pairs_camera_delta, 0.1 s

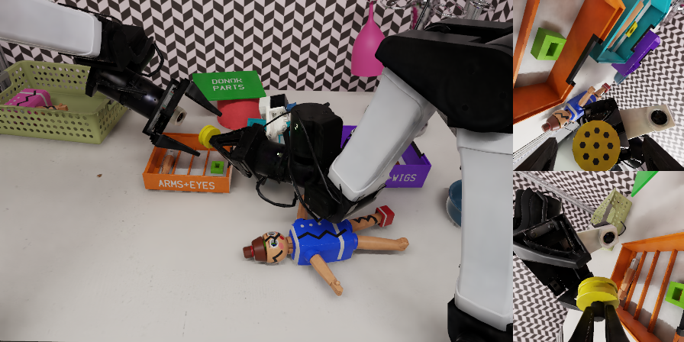R -65 -47 626, -85 -27 45, 31 43 85, 12. L -92 -69 637, 85 47 25, 49 -87 -3, 73. Camera 480, 3 -76 -65

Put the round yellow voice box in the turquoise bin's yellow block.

R: rotation rx=+0.1 ry=-0.1 rz=+0.1 grip=-12 | L: position x=-1 y=+2 z=+1 rotation rx=-0.2 ry=-0.2 rz=+0.0 grip=+1
